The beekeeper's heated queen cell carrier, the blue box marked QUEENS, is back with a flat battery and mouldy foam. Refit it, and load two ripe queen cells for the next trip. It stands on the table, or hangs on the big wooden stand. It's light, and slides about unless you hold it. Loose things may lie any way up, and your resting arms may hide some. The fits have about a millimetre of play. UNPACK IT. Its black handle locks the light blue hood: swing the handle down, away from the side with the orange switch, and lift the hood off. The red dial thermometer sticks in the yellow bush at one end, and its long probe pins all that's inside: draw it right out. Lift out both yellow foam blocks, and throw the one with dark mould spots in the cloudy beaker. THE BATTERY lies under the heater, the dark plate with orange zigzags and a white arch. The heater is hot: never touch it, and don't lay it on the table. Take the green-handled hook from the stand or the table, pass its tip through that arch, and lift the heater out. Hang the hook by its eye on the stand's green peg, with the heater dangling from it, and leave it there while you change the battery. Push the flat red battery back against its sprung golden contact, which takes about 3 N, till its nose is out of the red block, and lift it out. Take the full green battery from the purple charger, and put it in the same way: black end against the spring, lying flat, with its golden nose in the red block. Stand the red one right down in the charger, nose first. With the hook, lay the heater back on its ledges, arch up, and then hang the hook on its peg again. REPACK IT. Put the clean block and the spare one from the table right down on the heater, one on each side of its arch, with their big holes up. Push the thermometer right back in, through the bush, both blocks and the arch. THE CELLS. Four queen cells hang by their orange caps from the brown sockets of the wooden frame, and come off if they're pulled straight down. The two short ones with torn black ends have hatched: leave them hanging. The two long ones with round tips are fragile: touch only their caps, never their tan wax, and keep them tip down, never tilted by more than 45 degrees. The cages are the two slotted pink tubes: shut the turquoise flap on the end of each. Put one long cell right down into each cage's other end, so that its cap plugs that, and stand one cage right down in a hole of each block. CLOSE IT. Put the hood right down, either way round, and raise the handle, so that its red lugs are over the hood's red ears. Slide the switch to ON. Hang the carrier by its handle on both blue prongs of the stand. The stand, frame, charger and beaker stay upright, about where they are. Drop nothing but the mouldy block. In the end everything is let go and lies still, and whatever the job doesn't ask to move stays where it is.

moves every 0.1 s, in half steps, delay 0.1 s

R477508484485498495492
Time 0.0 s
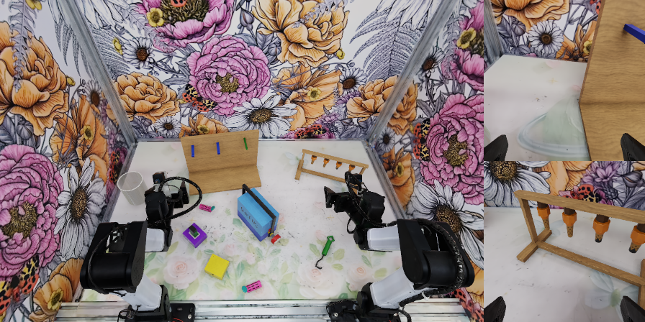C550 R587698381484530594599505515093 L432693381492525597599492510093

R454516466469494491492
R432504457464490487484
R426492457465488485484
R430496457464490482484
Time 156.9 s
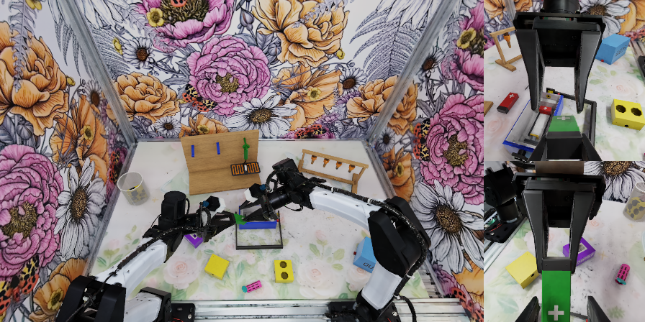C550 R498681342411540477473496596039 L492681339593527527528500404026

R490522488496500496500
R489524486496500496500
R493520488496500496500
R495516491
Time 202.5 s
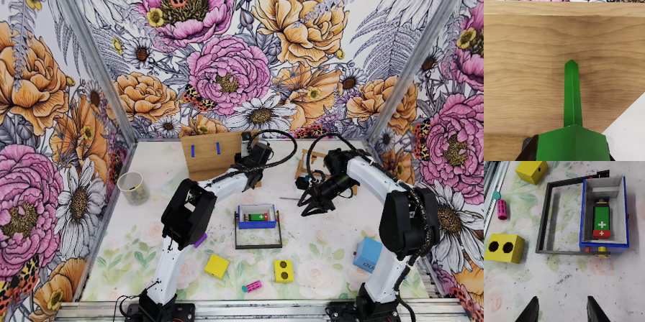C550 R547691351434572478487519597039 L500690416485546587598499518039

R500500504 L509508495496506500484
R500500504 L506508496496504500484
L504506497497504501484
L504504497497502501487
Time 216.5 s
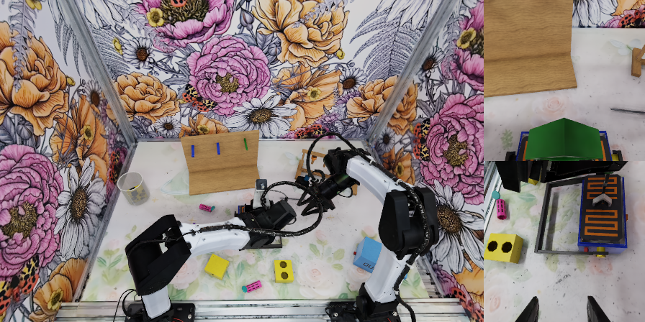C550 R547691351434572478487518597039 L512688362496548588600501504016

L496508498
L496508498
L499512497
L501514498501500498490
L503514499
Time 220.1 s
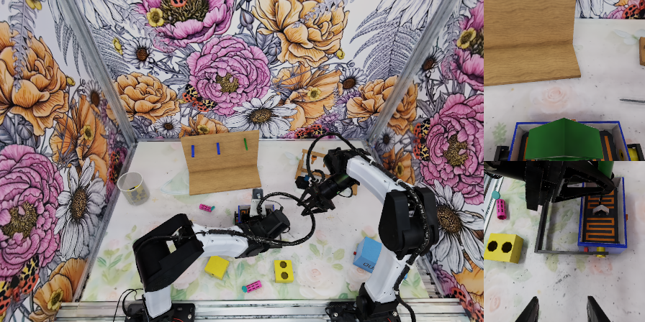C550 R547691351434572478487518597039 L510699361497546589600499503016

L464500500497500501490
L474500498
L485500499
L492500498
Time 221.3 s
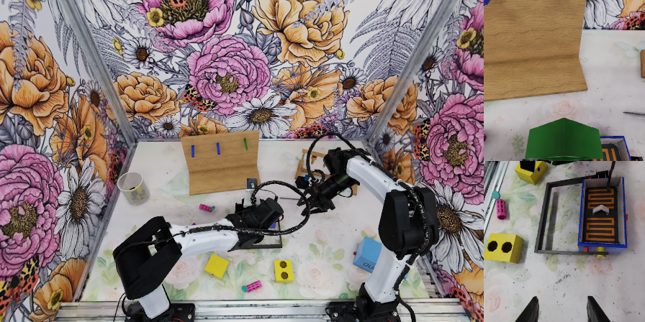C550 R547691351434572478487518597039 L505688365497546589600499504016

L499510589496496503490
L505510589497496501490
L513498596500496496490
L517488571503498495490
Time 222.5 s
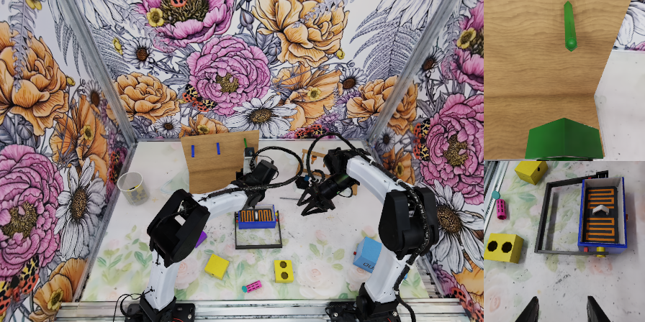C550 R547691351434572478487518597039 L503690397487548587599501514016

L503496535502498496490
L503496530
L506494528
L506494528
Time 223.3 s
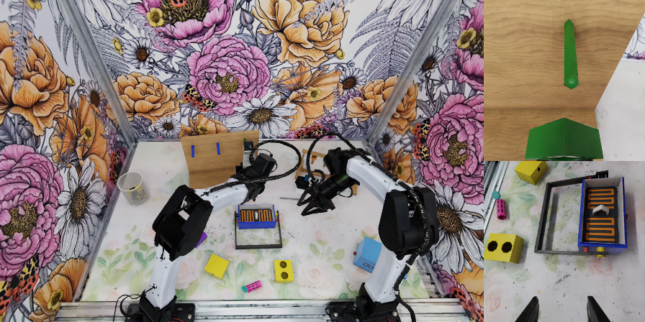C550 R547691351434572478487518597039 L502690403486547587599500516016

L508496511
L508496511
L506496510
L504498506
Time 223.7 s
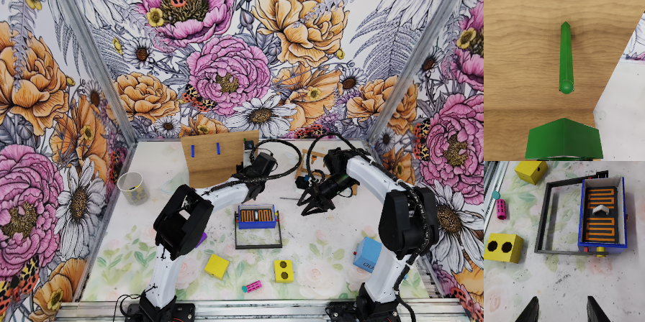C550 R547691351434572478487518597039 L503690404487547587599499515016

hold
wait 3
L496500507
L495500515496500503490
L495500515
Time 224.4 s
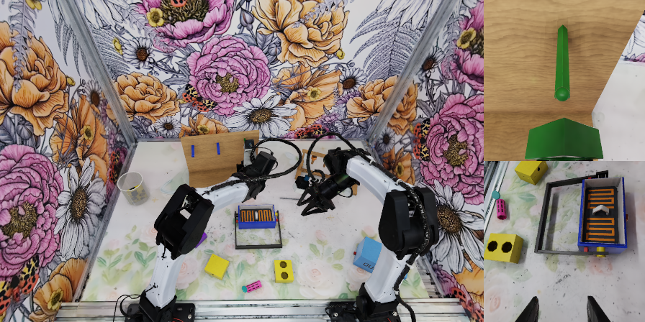C550 R547691351434572478487518597039 L503689405487547587599499515016

L496500507
L499504497
L500504496
L502502496
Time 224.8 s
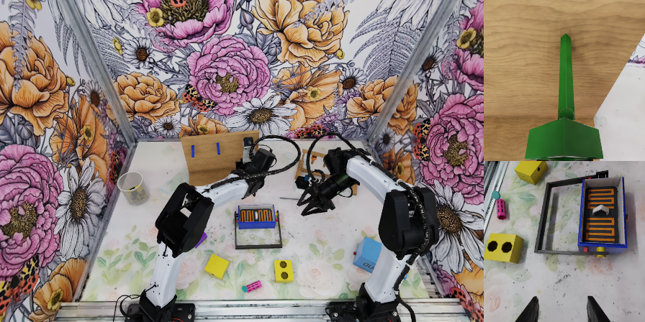C550 R547691351434572478487518597039 L502689407487548587599499516016

L502502496
L502502505
L500502513
L500500522
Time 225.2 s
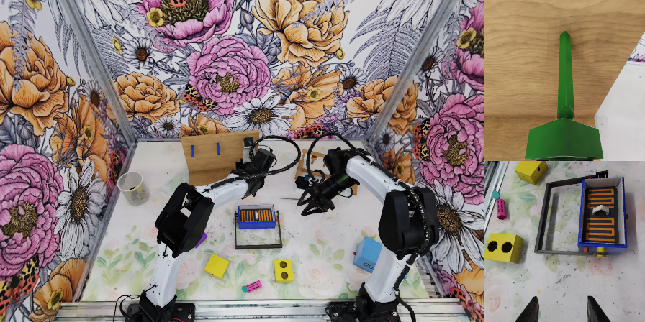C550 R547691351434572478487518597039 L502689407487548587599500515016

L496500527
L493500528
L492502525
L496502518
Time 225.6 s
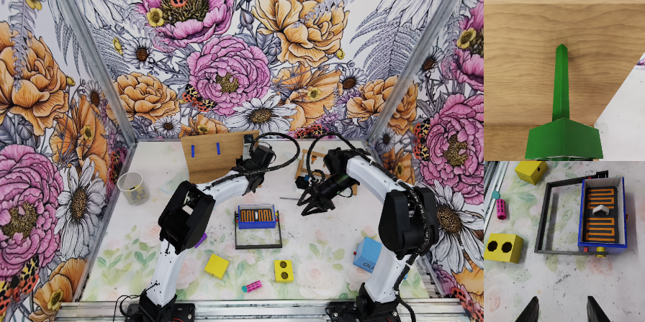C550 R547691351434572478487518597039 L502689411487548587599500515016

L497504514500502500490
L499504515503502499490
L498502513
L498504513
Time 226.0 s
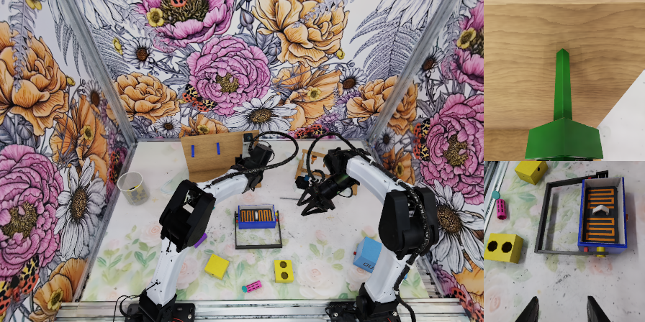C550 R547691351434572478487518597039 L501691413487549586599501515016

L500506509504500497490
L501506507
L499504506
L500504504
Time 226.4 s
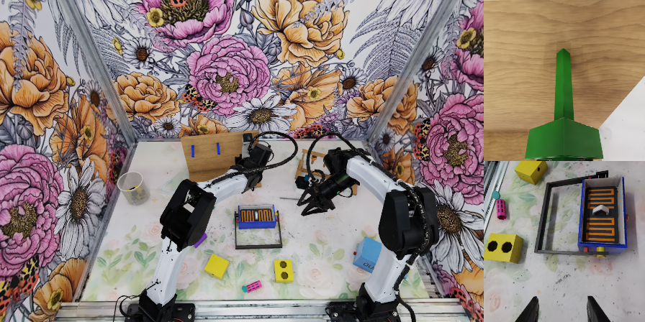C550 R547691351434572478487518597039 L501691414487548587599501514016

L500504504
L500504504
L500504504
L501504503
L499504502
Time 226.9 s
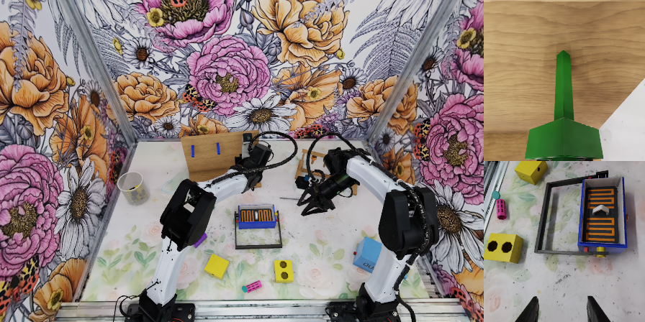C550 R547691351434572478487518597039 L501691414487548587599500514016

L500504500
L500504500
L499506497
L499504497
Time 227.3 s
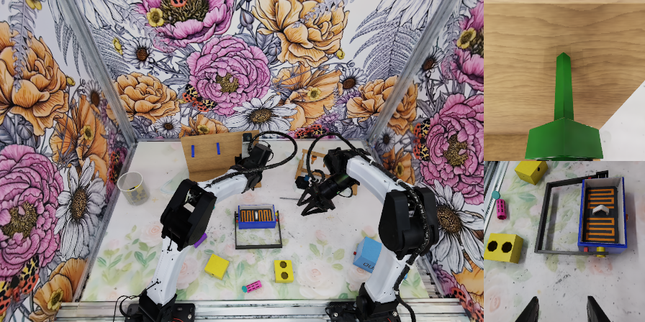C550 R547691351434572478487518597039 L501691415487547587599499515016

L499504497
L499504497
L499504497497500501522
L499504497497500501522
L499504497497500501517
L498504499
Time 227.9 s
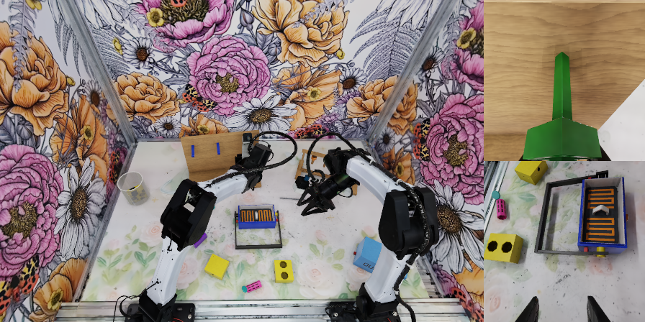C550 R547691351434572478487518597039 L502691415488547587599499514036

L496504498
hold
hold
hold
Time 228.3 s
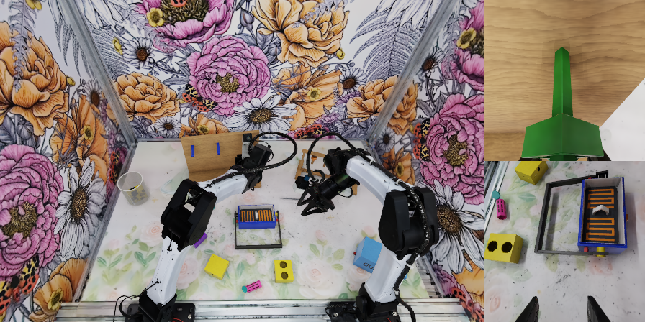C550 R547691351434572478487518597039 L501692414488548587599500514036

L502496483501498498500
L506492470
L509490460
L509472469506496496500
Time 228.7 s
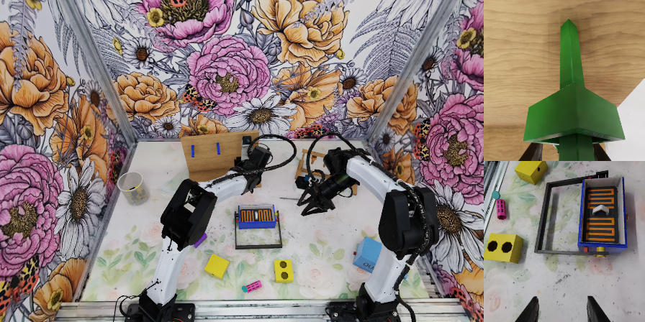C550 R547691351434572478487518597039 L500696412487551585599502514036

L511450472512496495500
L510444476512496493500
L505444476512496495500
L504446478512498495500
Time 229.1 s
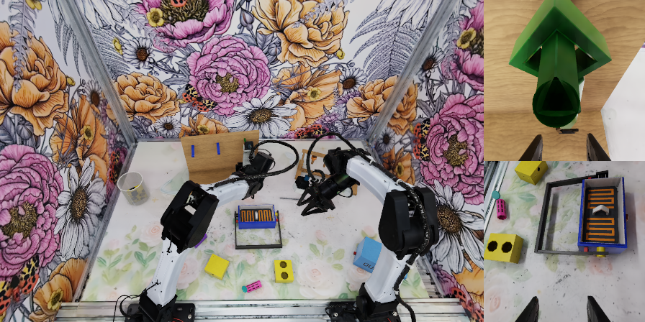C550 R547691351434572478487518597039 L502698408486552584599504514036

L506446478510498494500
L506448478510498494500
L507448481511498492500
L503450484510496494500
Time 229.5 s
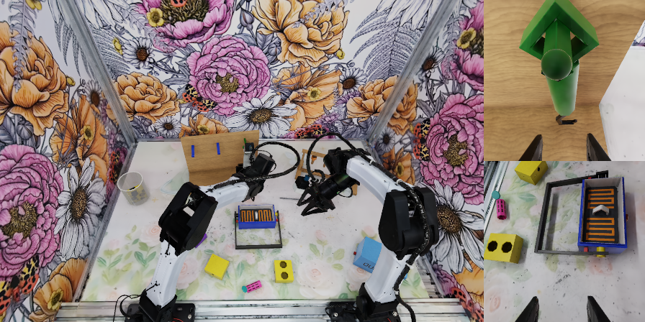C550 R547691351434572478487518597039 L502697406487552585599504513036

L503452490510496494500
L503452495512496495500
L503452495512496495500
L503452495512496495500
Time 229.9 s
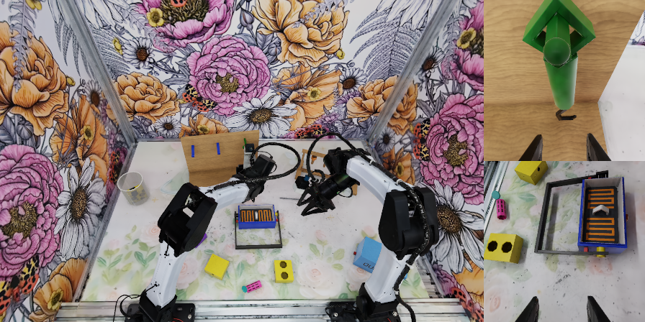C550 R547691351434572478487518597039 L502697405487552585599503513036

L503452495510498494500
L504458496510498494500
L501470498507498495500
L500490500
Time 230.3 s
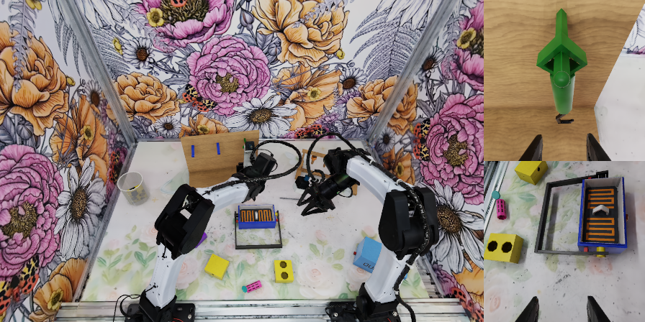C550 R547691351434572478487518597039 L503691404487549586599501514036

L500504500
L500508500
L502506501
L502504501
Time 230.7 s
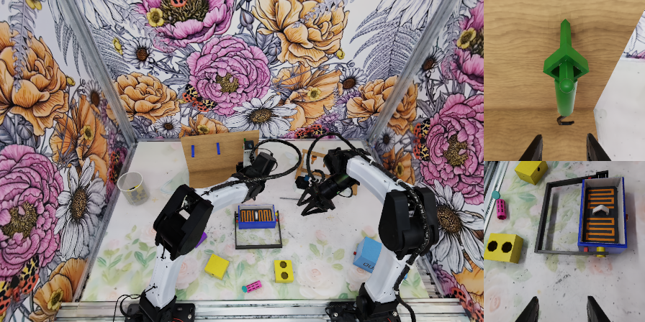C550 R547691351434572478487518597039 L503690404487548587599500515036

L501504503
L502504501
L502504501
L502504501
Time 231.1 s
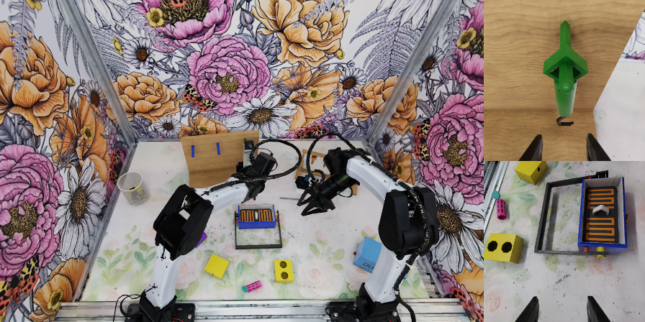C550 R547691351434572478487518597039 L503690404487548587599500515036

L502504501
L502504501
R495514491504508487540 L502504501
R491528482510514471540 L502504501
R485532459514516462522 L502504501
R478522445519516461500 L502504501
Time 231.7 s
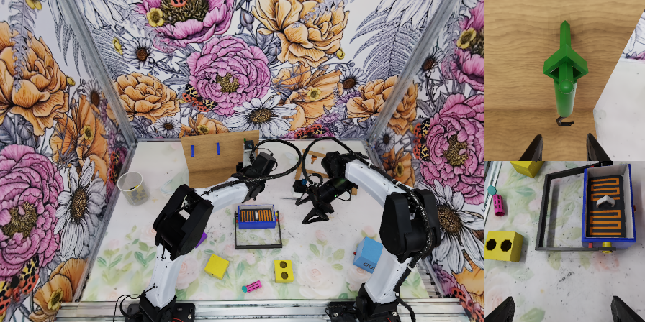C550 R547694348439576478491520598078 L503690404487548587599500515036

R484514456520516468500 L502504501
R487518458519518467500 L500504500
R485522457519520465500 L502504501
R485522457516518468500 L502504501
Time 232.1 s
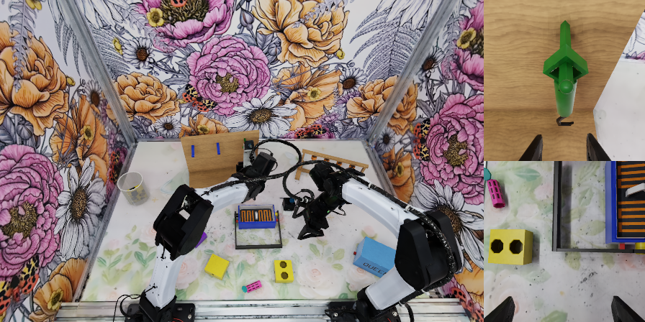C550 R543697336453587485496515599079 L503690404487548587599500515036

R485518454520518469500
R485518454520518469500
R485518457519516471500
R479514461520512478500
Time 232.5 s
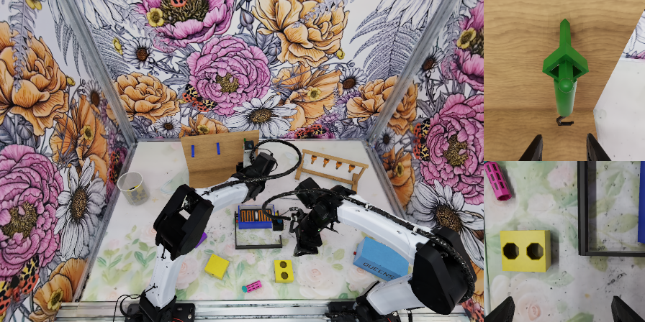C550 R539701324469594490499510599079 L503690404487548587599500515036

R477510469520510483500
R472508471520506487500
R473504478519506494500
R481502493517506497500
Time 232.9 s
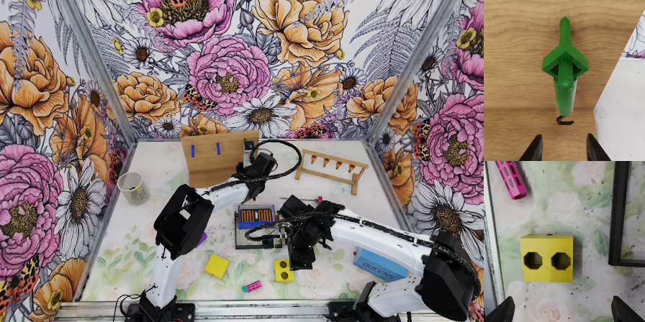C550 R536703316480598495499505600079 L503691404487548587599500515036

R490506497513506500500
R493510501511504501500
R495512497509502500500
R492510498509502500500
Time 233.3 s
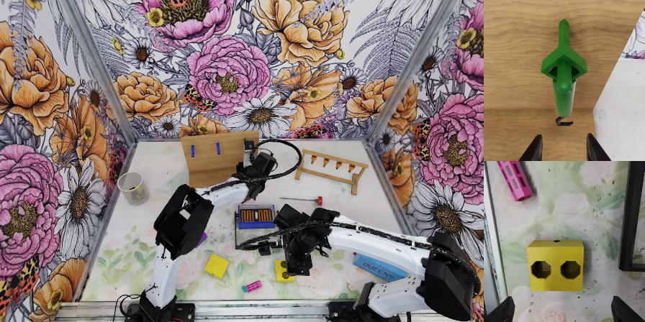C550 R535705313483599497500503600079 L503690404487548587599500515036

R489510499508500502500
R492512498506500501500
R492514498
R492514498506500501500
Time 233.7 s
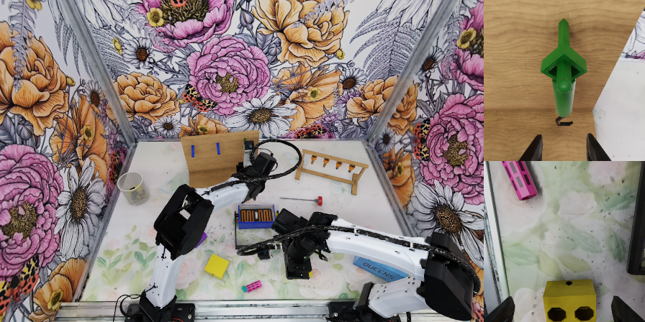C550 R534707311485599498499502600079 L503690404487548587599500515036

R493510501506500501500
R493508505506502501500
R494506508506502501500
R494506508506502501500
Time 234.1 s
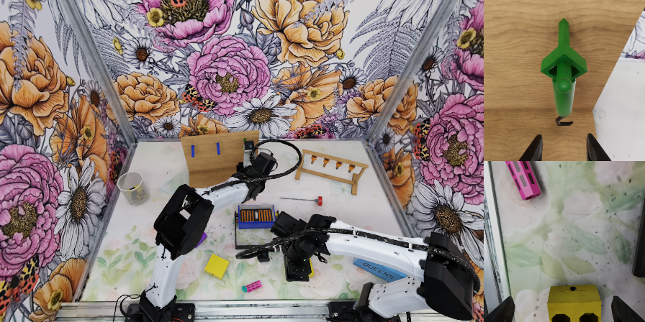C550 R534707310485599498498502600079 L503690404487548587599500515036

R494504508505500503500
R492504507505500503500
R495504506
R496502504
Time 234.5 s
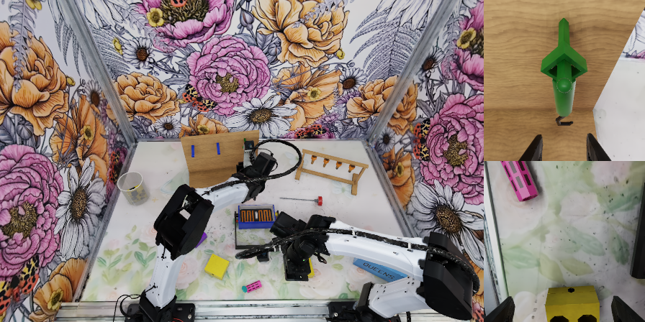C550 R534708311485599499499500600079 L503690404487548587599500515036

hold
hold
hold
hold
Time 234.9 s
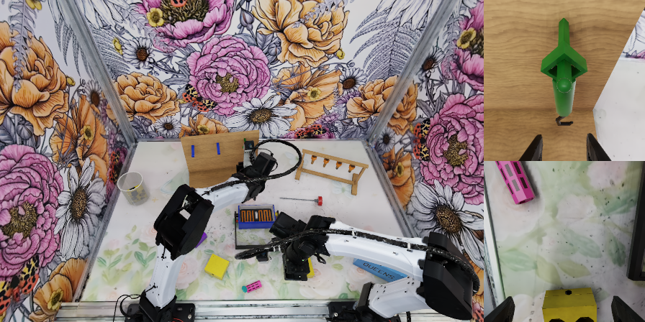C550 R533708311485599501499499600079 L503690404487548587599500515036

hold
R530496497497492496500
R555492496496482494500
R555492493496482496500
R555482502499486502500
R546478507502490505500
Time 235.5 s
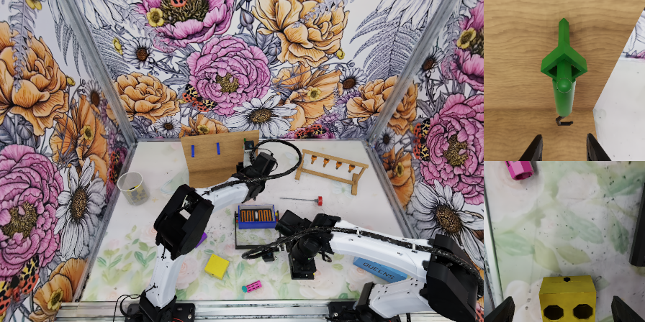C550 R539708312487599500495500600079 L503690404487548587599500515036

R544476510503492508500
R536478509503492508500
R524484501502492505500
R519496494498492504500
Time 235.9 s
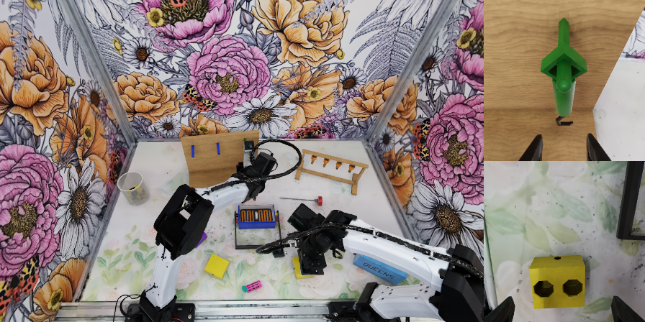C550 R545706315484599503495497600079 L503690404487548587599500515036

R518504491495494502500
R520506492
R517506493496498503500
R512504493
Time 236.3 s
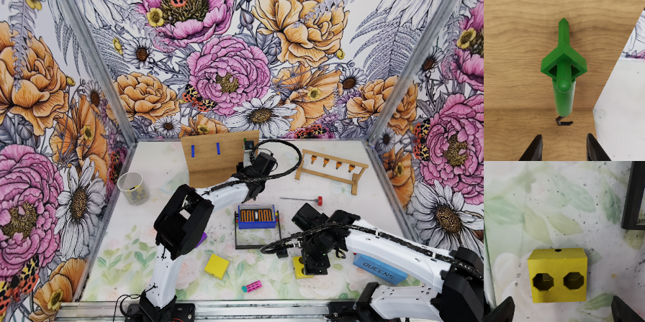C550 R548707315486599501494498600079 L503690404487548587599500515036

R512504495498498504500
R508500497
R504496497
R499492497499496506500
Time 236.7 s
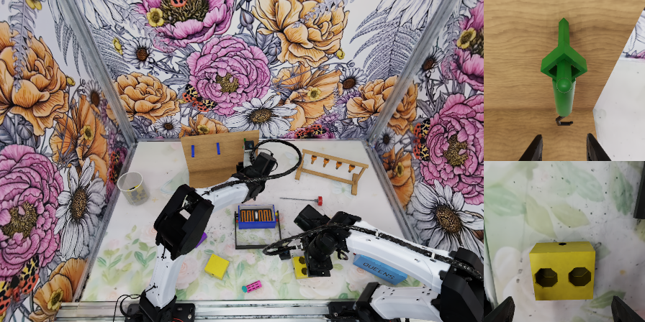C550 R550709314487599500494500600079 L503690404487548587599500515036

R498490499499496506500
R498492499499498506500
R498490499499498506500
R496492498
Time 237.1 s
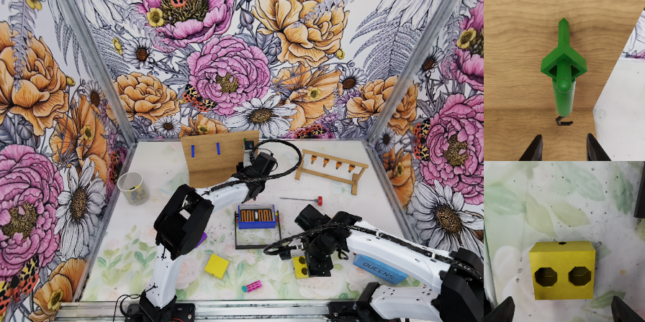C550 R551709314486599500494500600079 L503690404487548587599500515036

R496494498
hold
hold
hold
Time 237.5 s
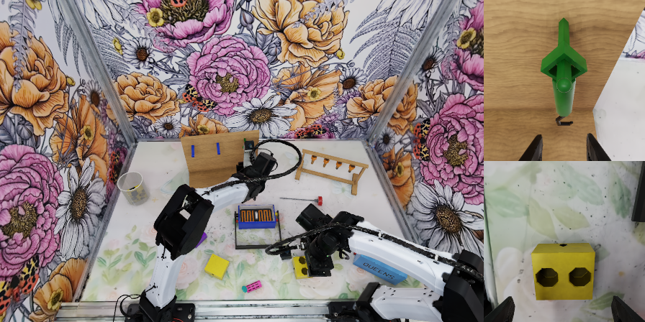C550 R550708314484599499493500600079 L503690404487548587599500515036

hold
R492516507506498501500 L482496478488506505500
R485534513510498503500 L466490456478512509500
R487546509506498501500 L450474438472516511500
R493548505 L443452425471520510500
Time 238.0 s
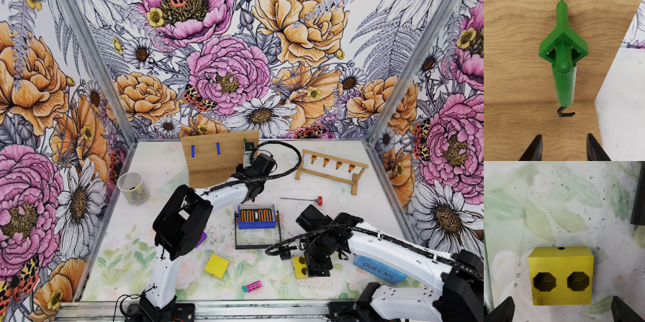C550 R549710314483599500493498600079 L502692401489553584599503511036

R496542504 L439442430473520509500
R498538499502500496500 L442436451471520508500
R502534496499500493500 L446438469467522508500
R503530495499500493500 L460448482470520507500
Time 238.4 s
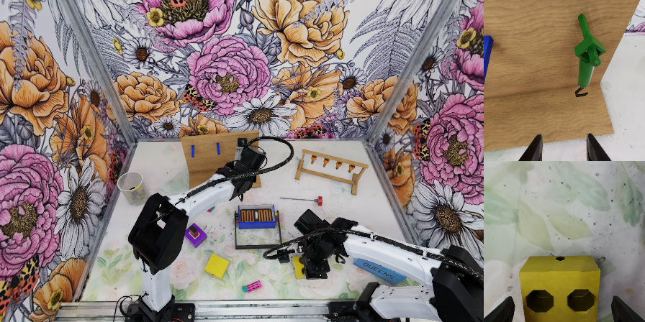C550 R549715314483598501492498600079 L495682393495563578600506502036

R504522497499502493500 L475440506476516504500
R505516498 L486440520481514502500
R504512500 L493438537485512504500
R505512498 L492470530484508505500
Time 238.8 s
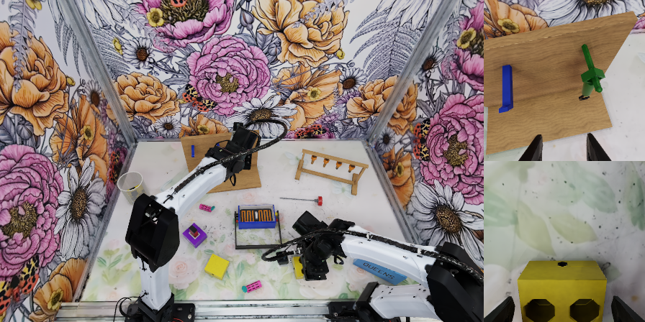C550 R549717314483599500491498600079 L493669397500568573600505495036

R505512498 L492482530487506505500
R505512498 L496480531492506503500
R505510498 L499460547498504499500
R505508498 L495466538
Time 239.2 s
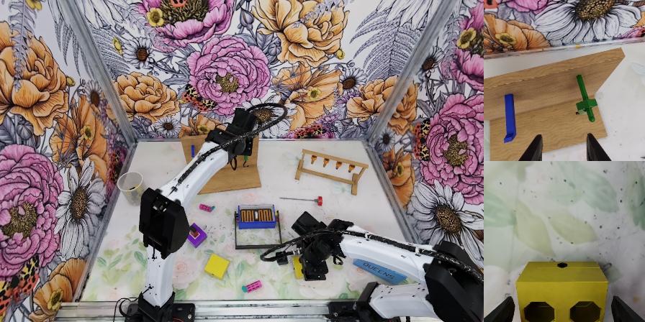C550 R549718314485599500491499600079 L494662405502570572600505492036

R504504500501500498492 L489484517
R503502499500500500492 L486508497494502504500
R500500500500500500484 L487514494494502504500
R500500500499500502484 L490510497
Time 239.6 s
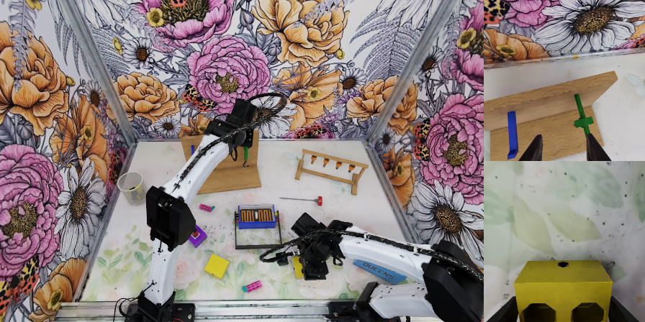C550 R549719314486599500492499600069 L495658409504569573600503492036

R500500500499500502484 L489510499
R500500500499498502484 L487510498
R500500500499498502492 L489508499
R498500499499498502492 L492504498
